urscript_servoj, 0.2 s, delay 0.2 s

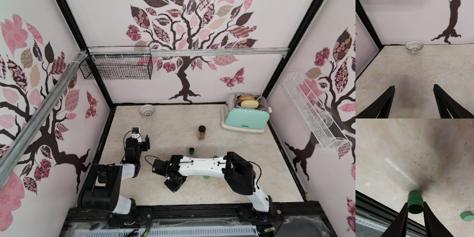R joints 71 125 95 -61 0 24, 132 85 37, -1 -1 -100, 73 -69 0, 29. L joints -3 85 20 44 -5 -1, 382 288 115, 94 1 -35, 0 -100 -2, 71. Camera -125 74 890, 64 -1 -77, -2 -100 -1
servoj([1.2448, 2.1740, 1.6649, -1.0688, 0.0044, 0.4251]) # right
rq_move(173) # right
servoj([-0.0573, 1.4858, 0.3559, 0.7675, -0.0825, -0.0200]) # left
rq_move(54) # left

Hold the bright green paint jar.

servoj([1.2142, 2.0843, 1.6442, -1.1142, 0.0087, 0.3934]) # right
rq_move(201) # right
servoj([-0.2515, 1.5022, 0.2919, 0.9435, -0.1511, -0.0088]) # left
rq_move(52) # left
